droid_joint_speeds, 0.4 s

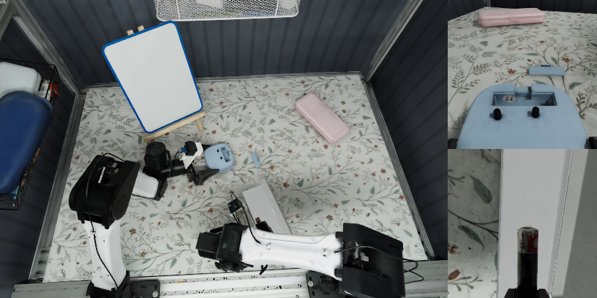R joints 74 104 67 -72 26 54, 134 -90 66, 34 -39 -86, 34 -80 50, 13. L joints -16 128 48 59 57 18, 387 51 37, 28 -94 -18, -96 -28 1, 87. Camera 19 10 836, 45 0 -89, -5 -100 -2

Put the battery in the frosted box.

[0.00, 0.01, -0.04, 0.04, 0.01, 0.01, 0.91, 0.00, 0.00, 0.00, 0.00, 0.00, 0.00, 0.13]
